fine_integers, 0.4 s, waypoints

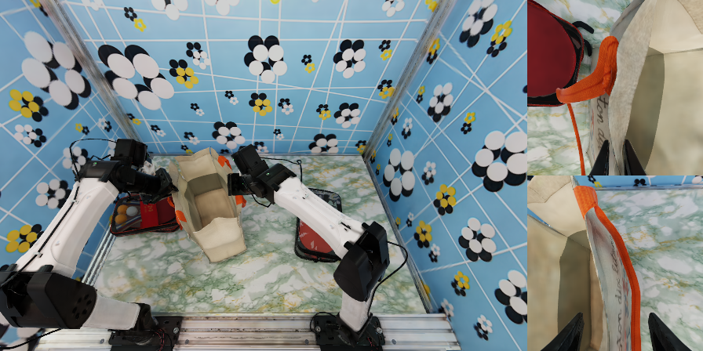R 380 35 232, 51 44 -74, 30 -90 -32, 60. L 360 248 228, 42 -28 -86, 42 -78 46, 13. Camera -46 -52 798, 64 0 -77, 0 -100 0
38044,3475,23207,-25854,-2712,-8326,5986,35968,24810,22847,25991,7319,4705,1254

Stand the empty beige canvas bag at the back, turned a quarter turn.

38767,4008,23338,-25495,-2693,-8728,4546,35952,24859,22785,26097,7324,4757,758
